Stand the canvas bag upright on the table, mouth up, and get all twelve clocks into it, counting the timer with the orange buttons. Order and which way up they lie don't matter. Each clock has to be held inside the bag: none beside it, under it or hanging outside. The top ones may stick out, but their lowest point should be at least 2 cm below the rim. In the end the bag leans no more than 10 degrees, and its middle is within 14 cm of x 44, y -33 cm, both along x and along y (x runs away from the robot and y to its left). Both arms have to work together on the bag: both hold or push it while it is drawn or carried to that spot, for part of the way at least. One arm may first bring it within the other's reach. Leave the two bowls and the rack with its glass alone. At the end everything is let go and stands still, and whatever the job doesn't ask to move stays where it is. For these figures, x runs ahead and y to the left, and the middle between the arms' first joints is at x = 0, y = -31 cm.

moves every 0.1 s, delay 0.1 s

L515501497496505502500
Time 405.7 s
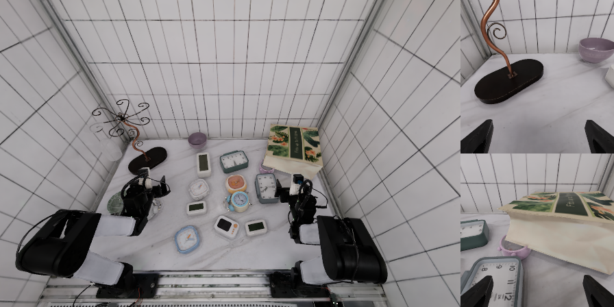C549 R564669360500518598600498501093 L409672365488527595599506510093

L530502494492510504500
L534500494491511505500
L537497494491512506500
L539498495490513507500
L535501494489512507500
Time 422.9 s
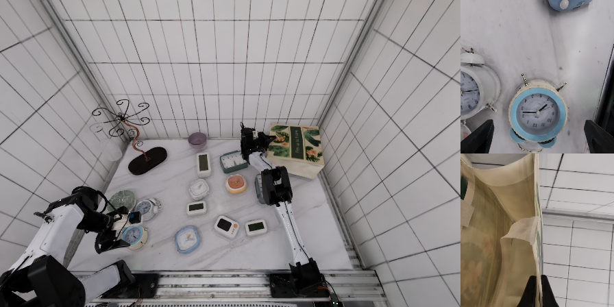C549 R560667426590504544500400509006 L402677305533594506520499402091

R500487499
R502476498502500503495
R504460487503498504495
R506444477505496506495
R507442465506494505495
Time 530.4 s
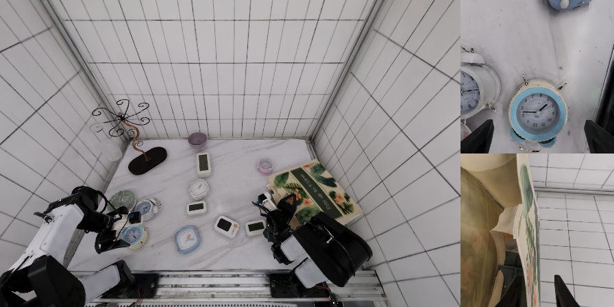C549 R563666338560504580499400506033 L402677305533594506520499402092

R506505497497504498500
R506505497497504498500
R506505497497504498500
R505505497497503498500
R491505499497498498500
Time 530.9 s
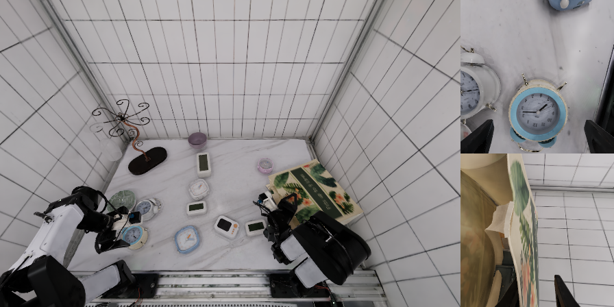C549 R564665338561504579499400505033 L402677305533594506520499402092

R480504501498494499500
R473503502499492500500
R479502503500494500500
R482500504501495501500
R484499503501495502500
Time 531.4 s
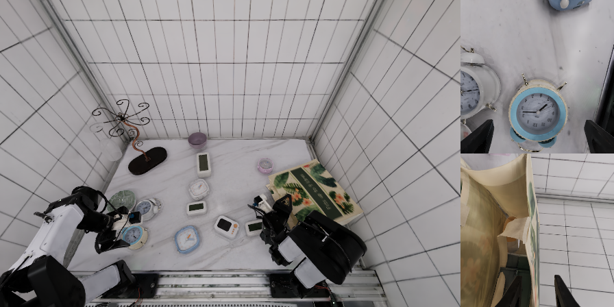C549 R559667337557505582496400509033 L402677305533594506520499402092

R482496504502495503500
R483496504502495503500
R485496503503496503500
R486496502503496503500
R486496503503496503500
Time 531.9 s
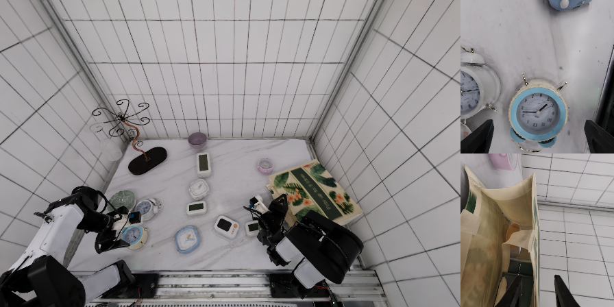C549 R554668338552506585495401510033 L402677305533594506520499402092

R486496503503496503500
R488496503503497503500
R491496503503498503500
R493496503503498503500
R494496502503499503500
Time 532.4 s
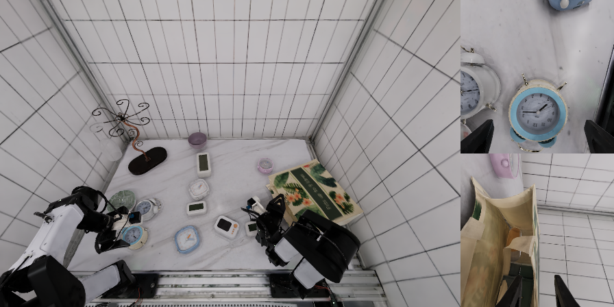C549 R551668338550505586495401509033 L402677305533594506520499402092

R494496502503499503500
R494496502502499503500
R495496502502499502500
R497498501
hold
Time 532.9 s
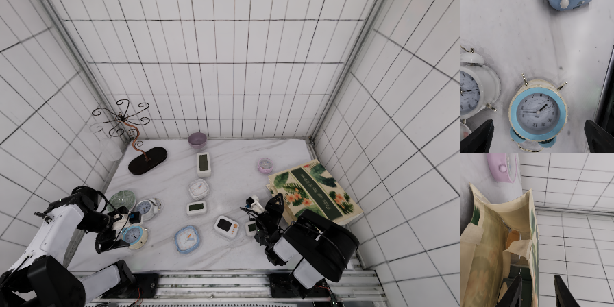C549 R550667339549505587496400508033 L402677305533594506520499402092

hold
hold
hold
L512501508502499498495
L525503516505498495495
L536504523507497492500
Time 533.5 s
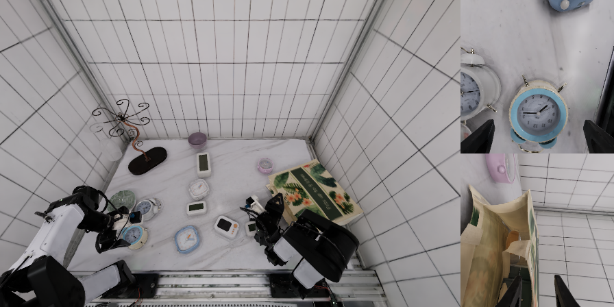C549 R550667339549505587497400507033 L404677306533594506520499402089

L540504527508495490494
L540503531509494488494
L540502533509493487500
L540502534508494485495
L541502535507495484495
